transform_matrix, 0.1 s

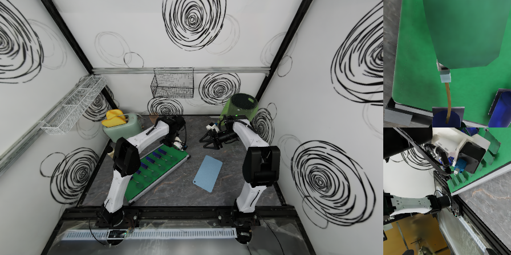R 310 -138 231, -13 90 -41, -4 -42 -91, 57. L 400 69 94, 17 17 -97, -87 49 -7, 19. Camera -55 -71 801, 64 0 -77, 0 -100 0
right matrix: 0.991 -0.041 -0.131 0.310 0.102 -0.417 0.903 -0.138 -0.092 -0.908 -0.409 0.231; gripper: 0.057
left matrix: -0.462 -0.870 0.173 0.400 -0.856 0.489 0.168 0.069 -0.231 -0.070 -0.970 0.094; gripper: 0.019

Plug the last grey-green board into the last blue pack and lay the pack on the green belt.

right matrix: 0.991 -0.043 -0.130 0.310 0.101 -0.417 0.903 -0.138 -0.093 -0.908 -0.409 0.231; gripper: 0.059
left matrix: -0.481 -0.868 0.123 0.391 -0.842 0.496 0.210 0.078 -0.243 -0.003 -0.970 0.088; gripper: 0.000
